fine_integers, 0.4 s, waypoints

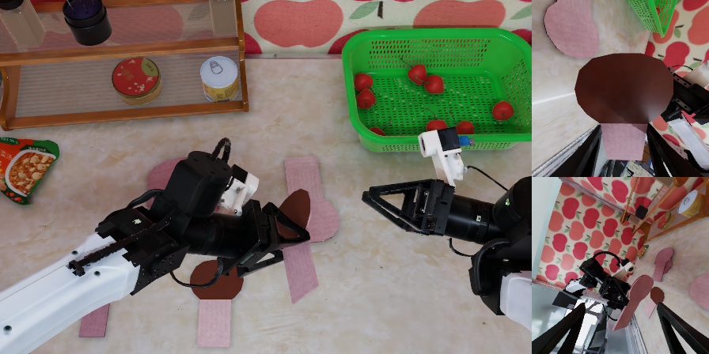R 301 -149 235, 28 96 0, 38 -11 -92, 93. L 255 -30 172, 8 -82 -56, 19 -54 82, 57. Camera 0 1 848, 48 0 -88, -1 -100 0
30079,-14865,23474,-15905,-986,-5399,9334,25532,-3041,17241,21566,2512,-171,5705

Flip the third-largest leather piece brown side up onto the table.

30255,-15172,22946,-15979,-1195,-5423,9330,21498,-2676,6187,30027,870,-126,4666
